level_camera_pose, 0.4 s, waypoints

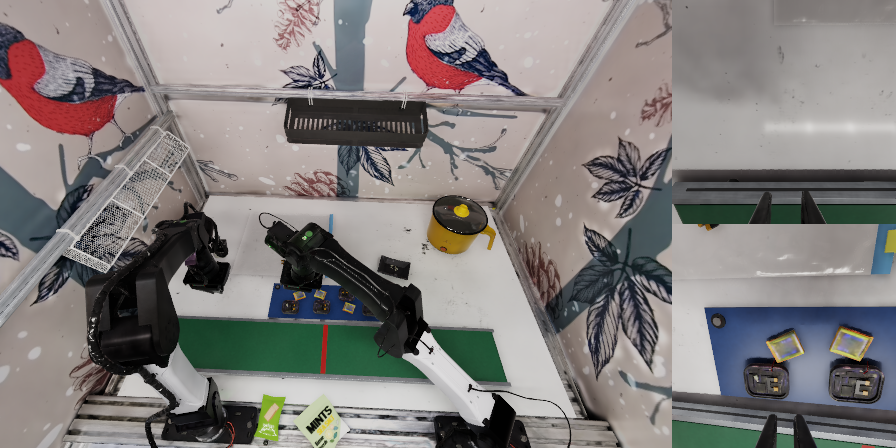R -88 718 393, -15 98 12, 99 15 -7, 9. L -320 731 392, 0 100 -1, 100 0 -4, 20. Camera 809, 1 75 66, 100 -1 0
R478680348485598512599515493009 L420683348500600499600500496020

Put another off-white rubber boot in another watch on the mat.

R517682361501600499599499488017
